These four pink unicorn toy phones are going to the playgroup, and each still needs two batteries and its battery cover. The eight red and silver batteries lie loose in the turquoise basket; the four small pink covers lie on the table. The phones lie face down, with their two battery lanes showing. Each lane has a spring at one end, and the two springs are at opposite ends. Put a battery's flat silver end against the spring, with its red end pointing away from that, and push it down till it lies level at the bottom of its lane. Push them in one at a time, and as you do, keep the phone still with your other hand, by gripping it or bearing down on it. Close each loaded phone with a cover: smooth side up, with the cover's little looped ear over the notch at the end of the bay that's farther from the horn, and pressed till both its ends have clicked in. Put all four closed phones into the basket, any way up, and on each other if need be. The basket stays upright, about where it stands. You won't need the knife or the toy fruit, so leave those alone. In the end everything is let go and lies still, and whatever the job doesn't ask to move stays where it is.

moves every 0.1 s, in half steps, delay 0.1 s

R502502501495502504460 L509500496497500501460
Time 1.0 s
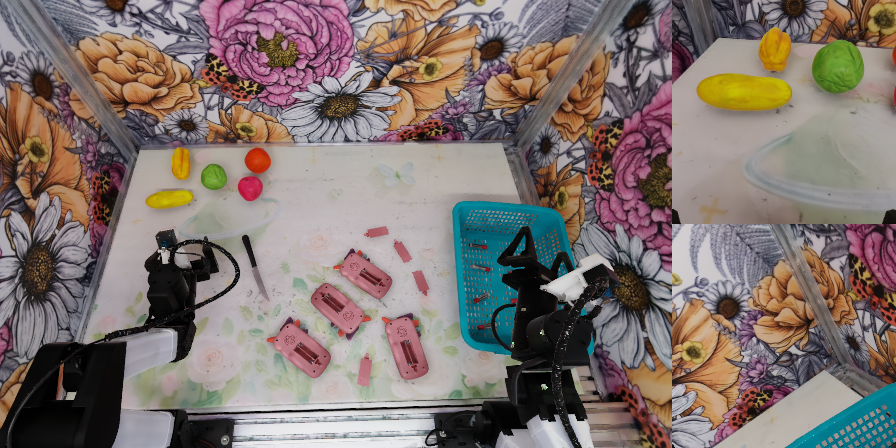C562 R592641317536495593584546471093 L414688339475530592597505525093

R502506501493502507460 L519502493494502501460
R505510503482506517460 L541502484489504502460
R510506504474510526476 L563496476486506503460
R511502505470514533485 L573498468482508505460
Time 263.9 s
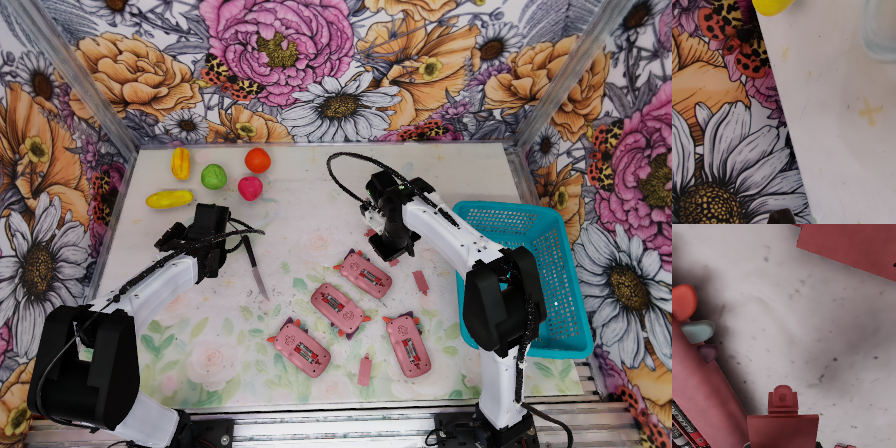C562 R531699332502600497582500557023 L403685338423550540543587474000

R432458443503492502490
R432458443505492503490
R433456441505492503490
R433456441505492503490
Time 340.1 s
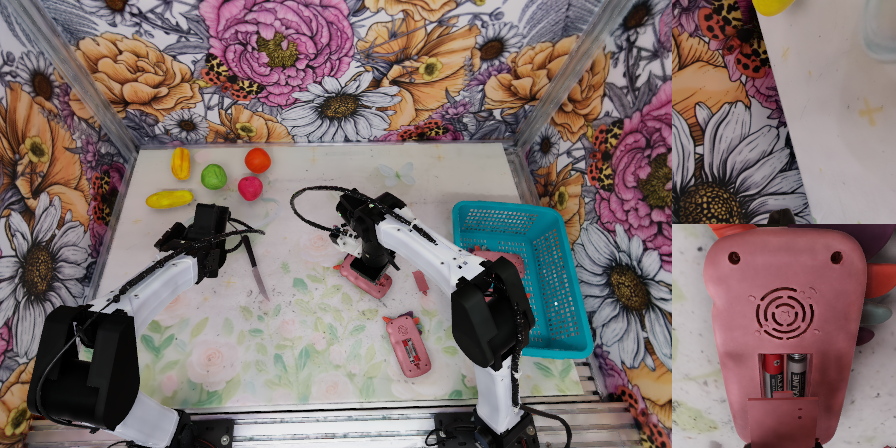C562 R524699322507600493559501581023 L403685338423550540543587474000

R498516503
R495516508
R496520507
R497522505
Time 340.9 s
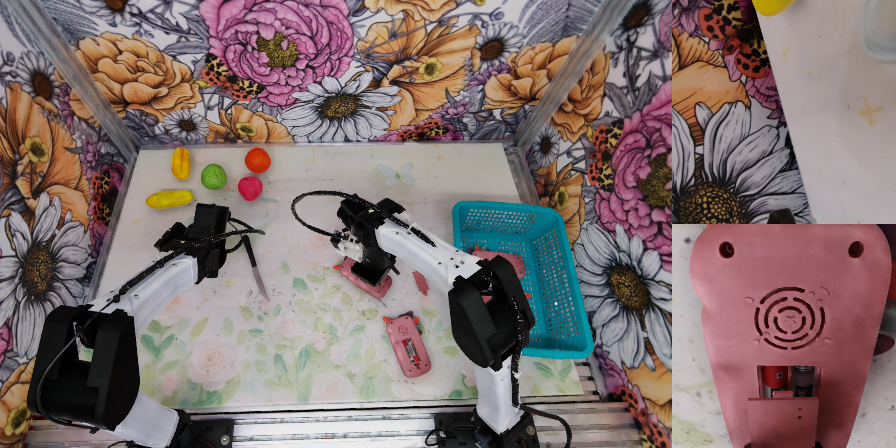C562 R524703321508599493559501581023 L403685338423550540543587474000

R497514505
R498514503
R498514503
R498512503
R499512502
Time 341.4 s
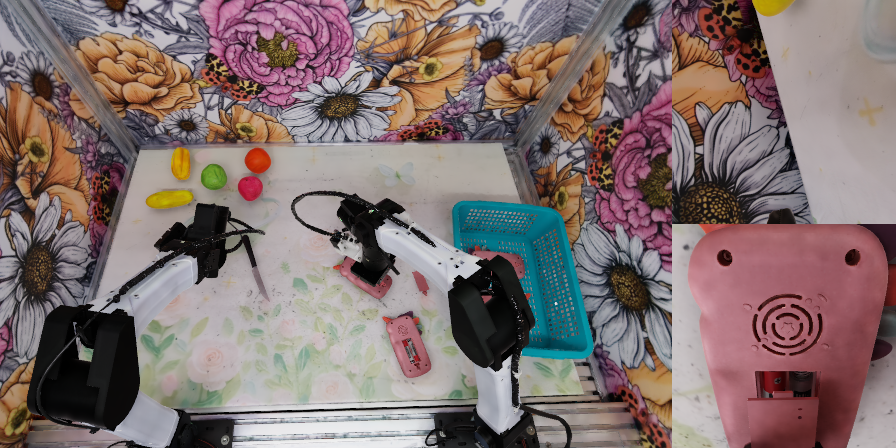C562 R524703322507600494559501581023 L403685338423550540543587474000

R500512500
R500510500
R501506498
hold
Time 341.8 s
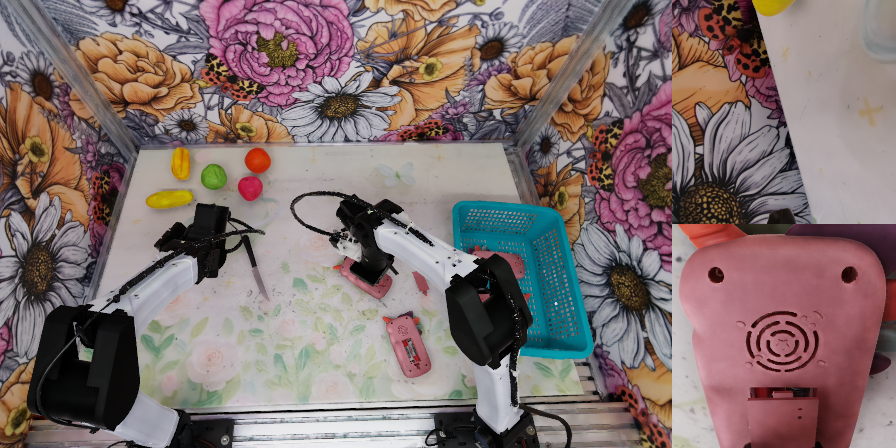C562 R523704322507600494559500581023 L403685338423550540543587474000

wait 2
R501500498500500500514
R501500498500500500512
R501500498500500500511
hold
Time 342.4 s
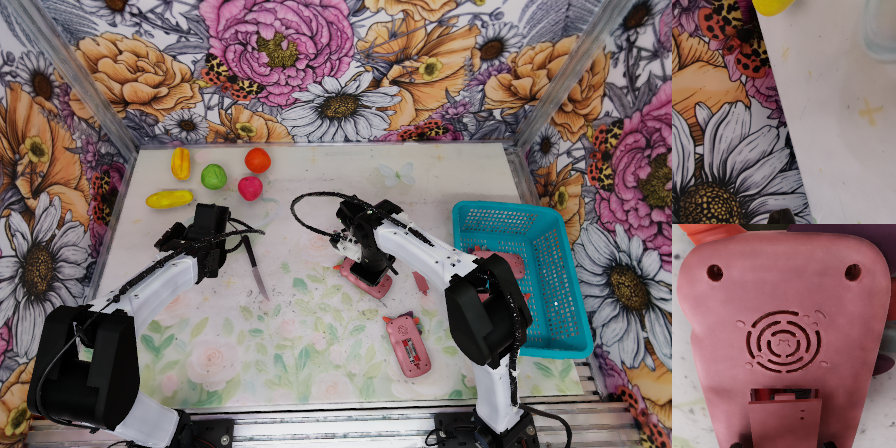C562 R524705322507600494559501581035 L403685338423550540543587474000

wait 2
R498492503
R495484504
R494476506
R490470508
R489472510
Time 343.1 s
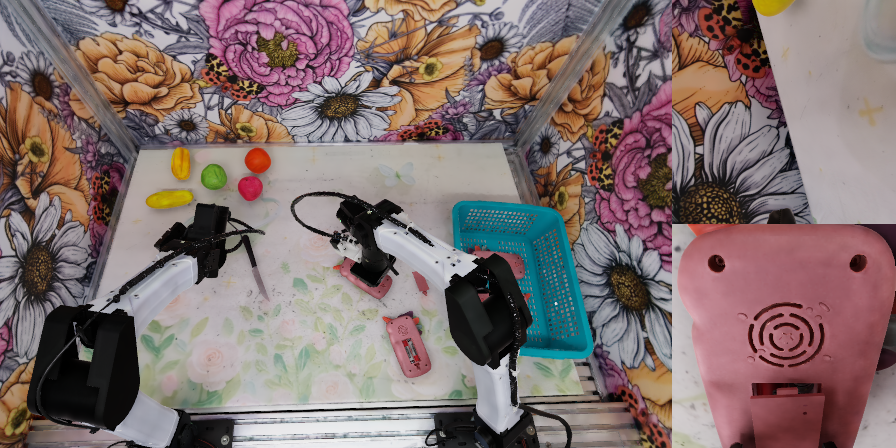C562 R524704322508599493559501581035 L403685338423550540543587474000

R492480509
R495486504
R495488504
R494488506
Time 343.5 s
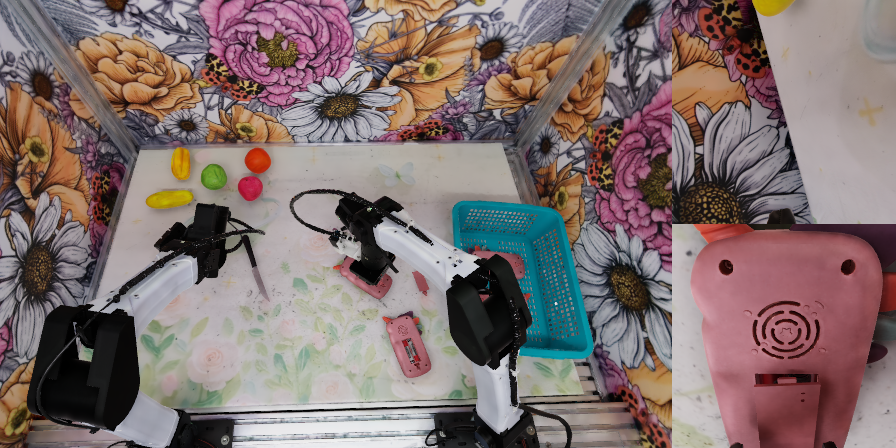C562 R523702322508599493559501581035 L403685338423550540543587474000

R493488507
R493490507
R497494505
hold
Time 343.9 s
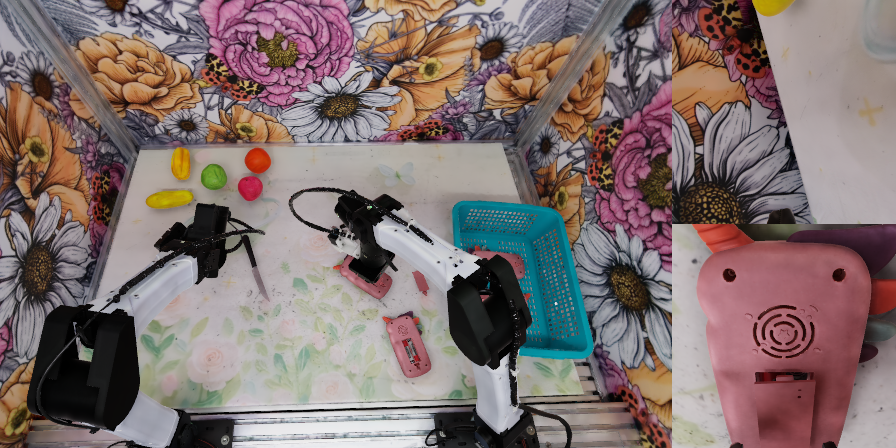C562 R523701323507600495559500581035 L403685338423550540543587474000

hold
hold
hold
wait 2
R499500502500500500472
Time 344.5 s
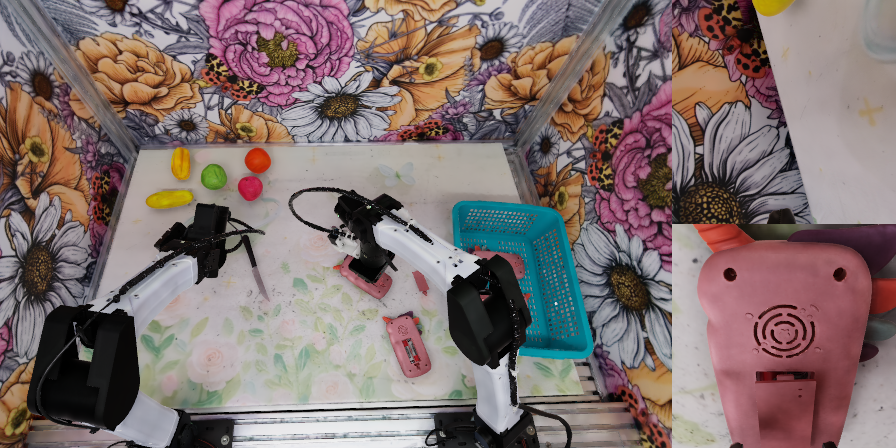C562 R523701323507600494559500581035 L403685338423550540543587474000

R499502502500500500472
R499504502500500500486
R500508500
R500512500
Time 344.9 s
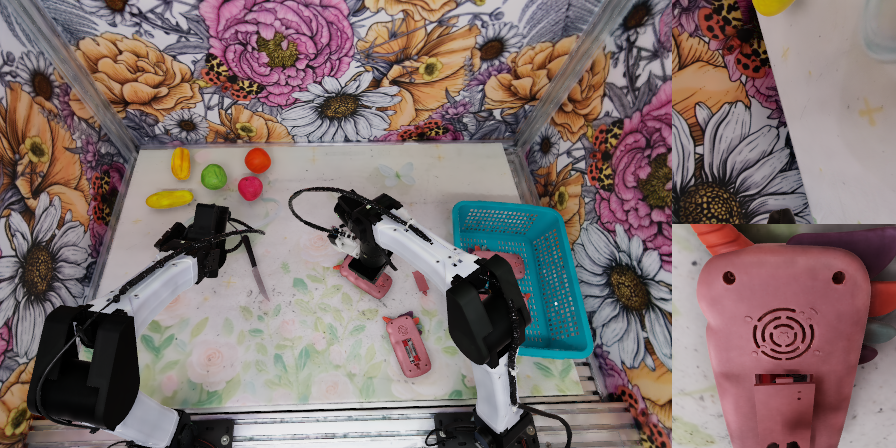C562 R523701323507600494559500581004 L403685338423550540543587474000

R499516502
R500520500
R501522498
R502524497
R503526495
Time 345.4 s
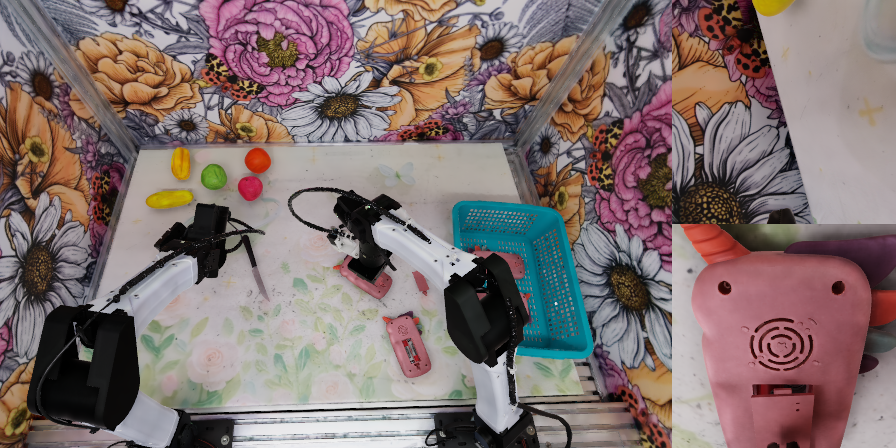C562 R522702324507600494559500581004 L403685338423550540543587474000

R505530492
R506532490495500497500
R508530488495500497500
R509534487493500496500
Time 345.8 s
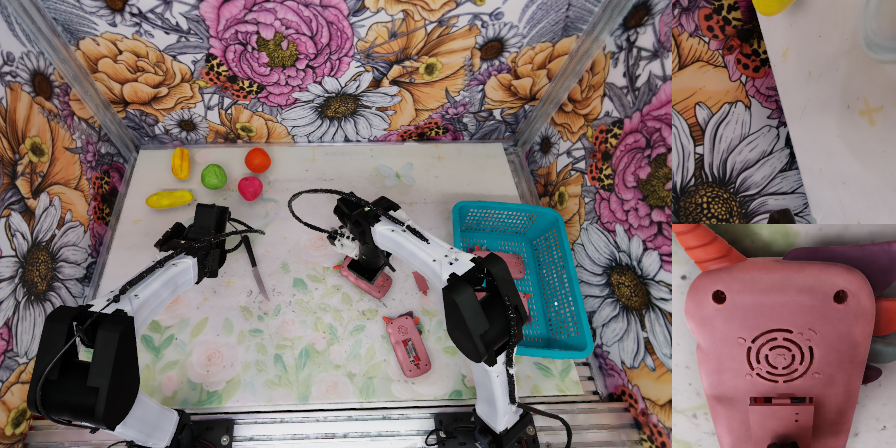C562 R522704324507600495559500581004 L403685338423550540543587474000

R511538483492500495500
R512540481492500495500
R512536481492500495500
R512534481492500495500
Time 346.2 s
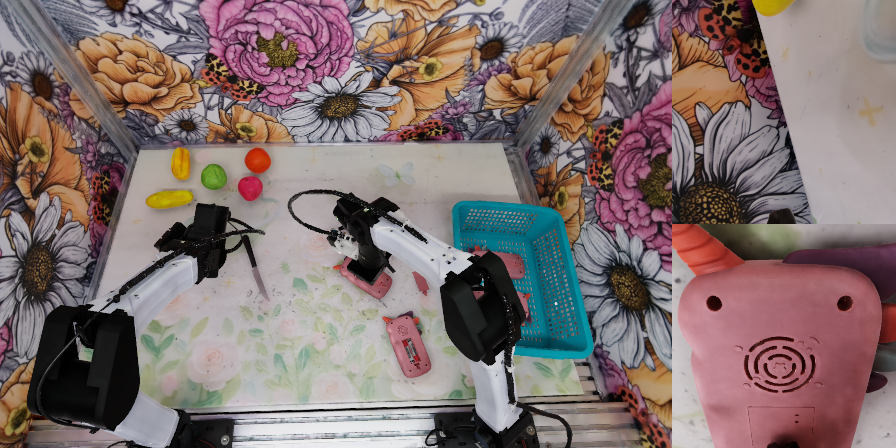C562 R522705324507600494559500581004 L403685338423550540543587474000

R512534481492500495500
R512534481492498495500
R512534481492500495500
R512534481492500495500
R512534481492500495500
R512534481492498495500
R512534481492498495500
R506504490497500498540
R498472499500500500540
R498462499500500500540
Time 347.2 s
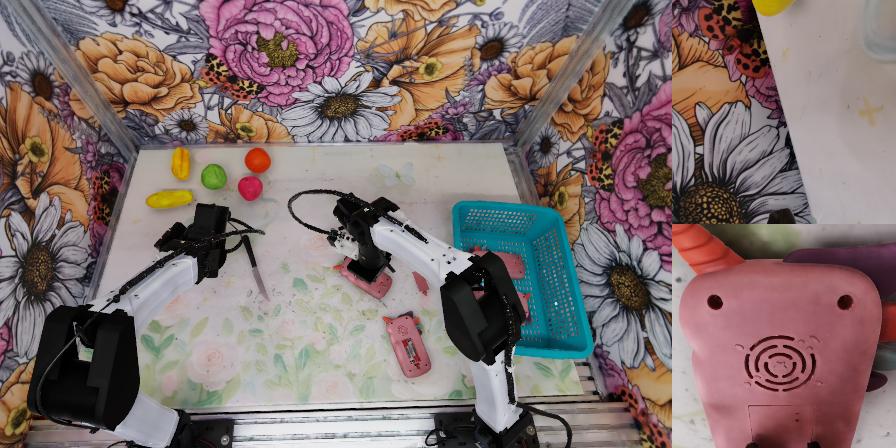C562 R522704324507600494559501581043 L403685338423550540543587474000

R499452502502500501540
R498466499510498511534
R500478496513498520514
R498480496521498530500
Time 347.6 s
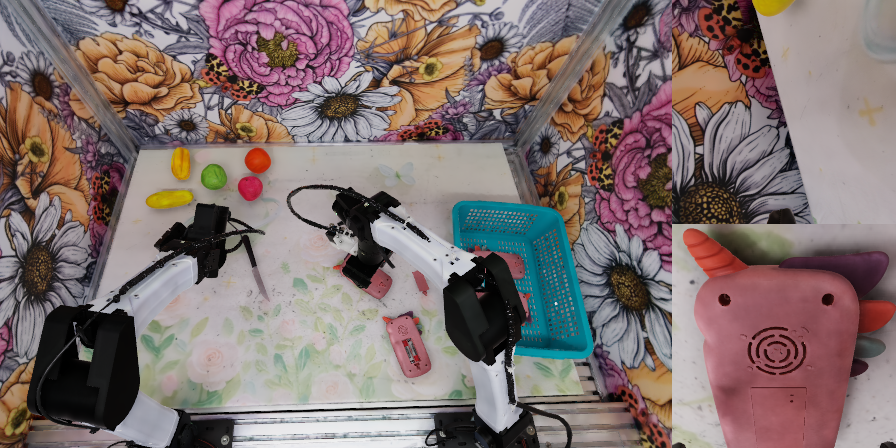C562 R522702323506600495559500581085 L403685338423550540543587474000

R490474505528498537500
R483480515526498533500
R482488521522498526500
R481506519514498519500
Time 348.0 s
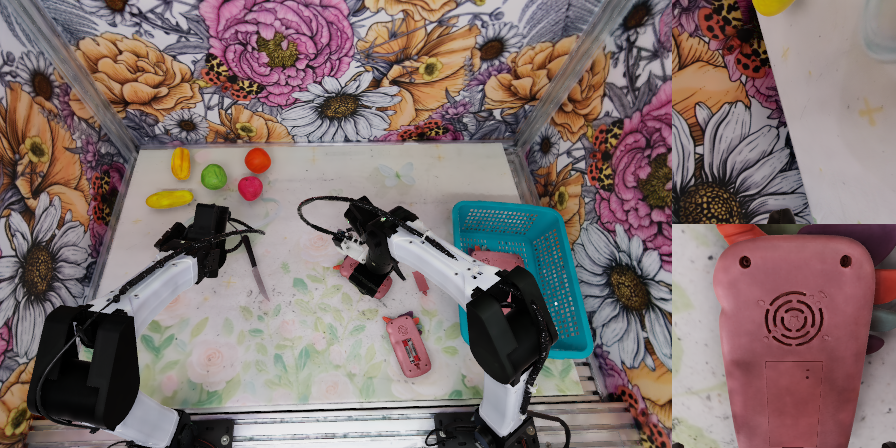C562 R522701322495600503560500580085 L403685338423550540543587474000

R487516513510498514500
R491520506508498510500
R493512507506498509500
R494512506505498508500
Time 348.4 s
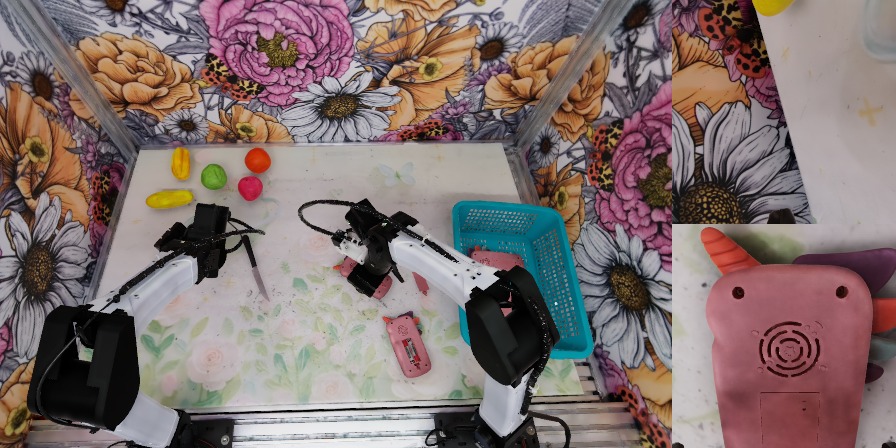C562 R522704323493600506560499580085 L403685338423550540543587474000

R494514506505498508500
R496520502503498507500
R498524499501498506500
R497520501
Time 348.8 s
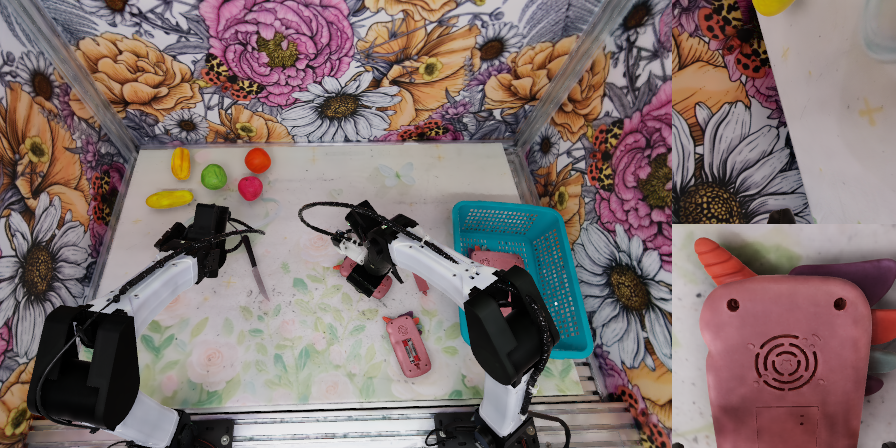C562 R521705324492599507560499580085 L403685338423550540543587474000

R497520501
R498522499
R499520497
R499516497
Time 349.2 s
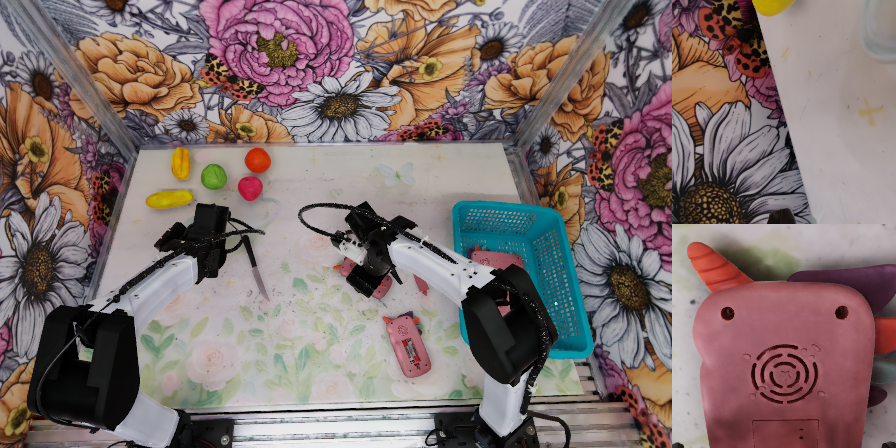C562 R521707324492599508560499580085 L403685338423550540543587474000

R499512497
R499512497
R499512497
R499512497
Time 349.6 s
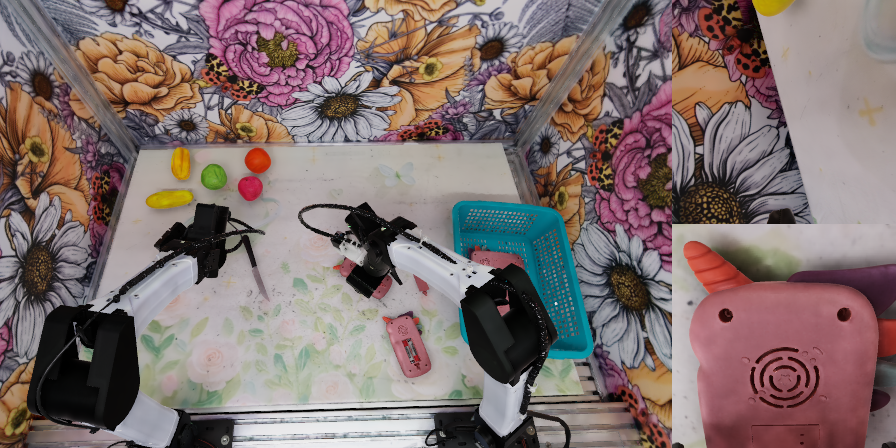C562 R521707324492599508559499580085 L403685338423550540543587474000

R499508497
hold
hold
hold
